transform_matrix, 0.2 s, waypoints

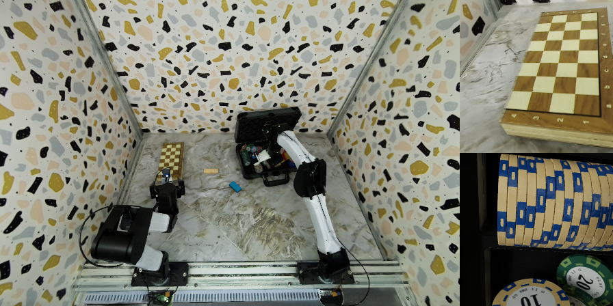R 492 -164 62, 6 -2 -100, 96 29 5, 38. L 352 336 100, 89 32 -32, 29 -95 -15, 98. Camera -136 69 877, 65 -2 -76, -1 -100 2
right matrix: -0.288 0.956 0.063 0.492 0.957 0.290 -0.023 -0.164 -0.040 0.054 -0.998 0.062; gripper: 0.038
left matrix: 0.352 0.287 0.891 0.352 -0.042 -0.946 0.322 0.336 0.935 -0.151 -0.321 0.100; gripper: 0.098

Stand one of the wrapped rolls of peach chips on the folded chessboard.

right matrix: -0.262 0.955 0.138 0.486 0.965 0.263 0.005 -0.162 -0.031 0.134 -0.990 0.097; gripper: 0.028
left matrix: 0.352 0.287 0.891 0.352 -0.043 -0.946 0.322 0.336 0.935 -0.151 -0.320 0.101
